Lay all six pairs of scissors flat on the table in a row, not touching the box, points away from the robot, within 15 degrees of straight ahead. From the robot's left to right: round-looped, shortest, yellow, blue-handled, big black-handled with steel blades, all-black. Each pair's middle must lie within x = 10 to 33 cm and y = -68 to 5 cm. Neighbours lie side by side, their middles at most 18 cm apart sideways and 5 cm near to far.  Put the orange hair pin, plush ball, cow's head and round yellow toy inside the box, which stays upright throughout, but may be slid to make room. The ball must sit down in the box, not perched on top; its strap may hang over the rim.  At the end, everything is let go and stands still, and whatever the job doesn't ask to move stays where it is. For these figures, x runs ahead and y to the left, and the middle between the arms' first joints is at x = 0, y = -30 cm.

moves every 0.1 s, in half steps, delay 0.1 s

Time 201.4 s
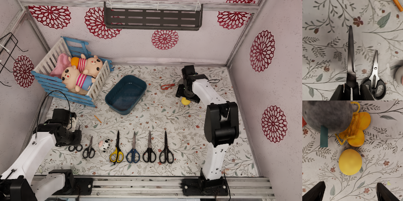C558 R559713385513595528593498464079 L419720325505598519600495500022

L485526483506510499490
L490522489506510499490
L491522491506508499490
L496520491504508500490
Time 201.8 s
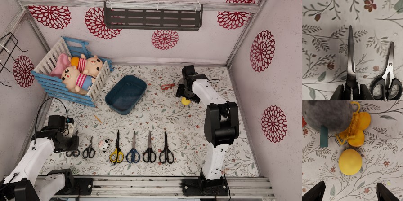C558 R559713385513595528593498464079 L416725322505598519600496498022

L499512494506506499490
L499510498506506499490
L499512498504504498490
L501514497
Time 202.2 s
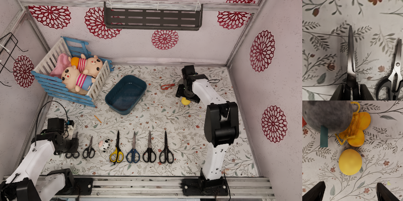C558 R559713385513595528593498464079 L415727322505598520600496497022

L502518495
L502514495
L503510496
L504504498
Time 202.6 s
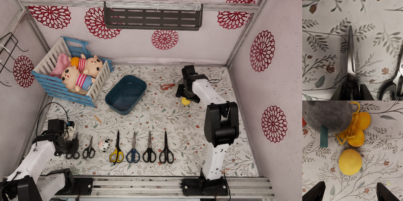C558 R559713385513595528593498464079 L415729322505598520600496497022

L504502498
L504502494
L504502494
L504502494
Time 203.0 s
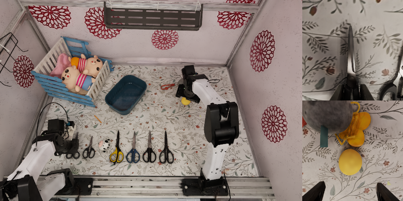C558 R559713385513595528593498464079 L415729322505598520600496496022

hold
hold
hold
hold
